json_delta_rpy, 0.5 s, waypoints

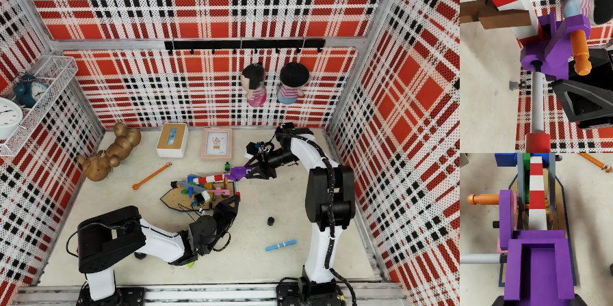R 372 -132 170, -4 82 -56, 100 5 0, 40. L 269 -85 151, 84 -54 -10, 1 -17 99, 15. Camera -133 -64 879, 64 0 -77, -1 -100 -1

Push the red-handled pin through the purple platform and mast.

{"right": {"position": {"x": 0.0, "y": -0.6, "z": -0.2}, "rotation": {"roll": 0.8, "pitch": 0.2, "yaw": 0.2}, "grip": 0.00}, "left": {"position": {"x": 5.8, "y": -0.4, "z": -0.9}, "rotation": {"roll": 0.0, "pitch": 0.0, "yaw": 0.6}, "grip": 0.00}}
